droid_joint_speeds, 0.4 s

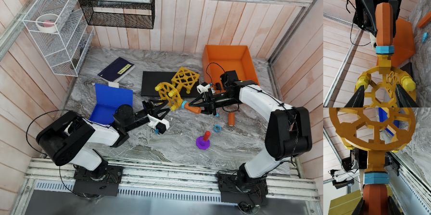R joints 16 93 63 -48 -73 25, 251 -70 198, -19 95 -27, -17 -30 -94, 28. L joints -37 81 14 68 20 70, 252 37 186, 53 -85 1, -27 -19 -94, 39. Camera -186 33 894, 52 3 -85, 7 -100 1

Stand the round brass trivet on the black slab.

[0.00, -0.01, 0.00, -0.01, 0.01, 0.00, 1.00, 0.06, -0.46, 0.45, -1.34, -0.18, -0.48, 0.75]
